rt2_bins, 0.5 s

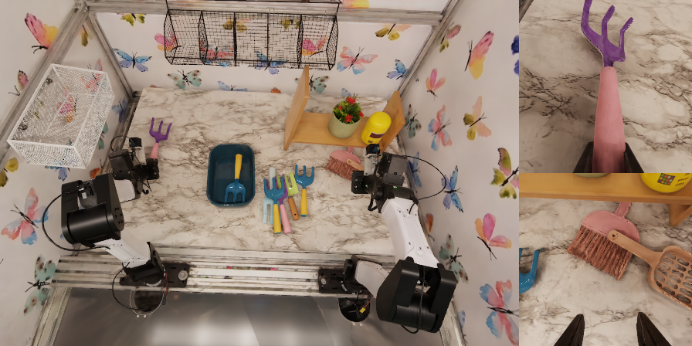R 300 -335 126, 63 2 -78, 2 -100 -1, 46. L 375 382 44, 79 -4 -61, 5 -99 13, 24. Camera -126 -6 914, 48 0 -88, 3 -100 2

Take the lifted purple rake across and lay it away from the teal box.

0 129 128 130 128 127 128 128 133 141 114 130 129 129 217
